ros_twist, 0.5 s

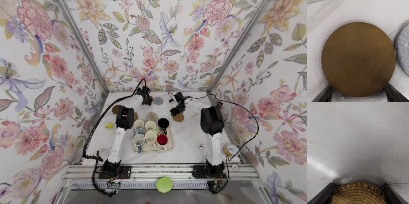R 455 -151 14, 19 13 -97, 54 -84 -1, 78. L 587 128 14, 47 -12 -88, -25 -97 0, 78. Camera -62 60 793, 64 0 -77, 0 -100 0

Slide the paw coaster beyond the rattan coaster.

right_twist: {linear: {x: 0.005, y: 0.003, z: 0.102}, angular: {x: 0.01, y: -0.02, z: -0.12}}
right_gripper: {position: 0.078}
left_twist: {linear: {x: -0.017, y: -0.001, z: 0.131}, angular: {x: -0.01, y: -0.01, z: 0.01}}
left_gripper: {position: 0.078}
